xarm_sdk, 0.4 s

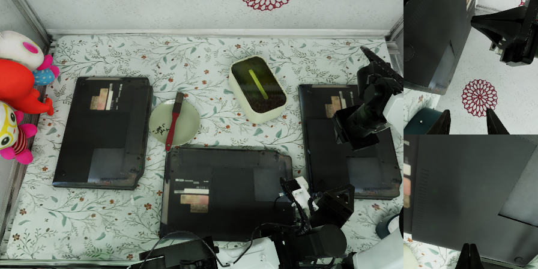R 334 -353 88, 3 0 -100, -97 -24 -3, 0. L 187 -320 113, 64 -75 -18, 28 1 96, 38. Camera 54 23 821, 39 -2 -92, -5 -100 0
right.set_servo_cartesian([333.8, -352.9, 88.3, -178.2, -0.2, -76.1])
right.set_gripper_position(0)
left.set_servo_cartesian([186.7, -319.6, 113.0, 100.6, 12.7, 42.9])
left.set_gripper_position(348)

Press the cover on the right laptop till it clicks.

right.set_servo_cartesian([332.0, -353.1, 80.9, -178.8, -0.1, -76.1])
left.set_gripper_position(344)
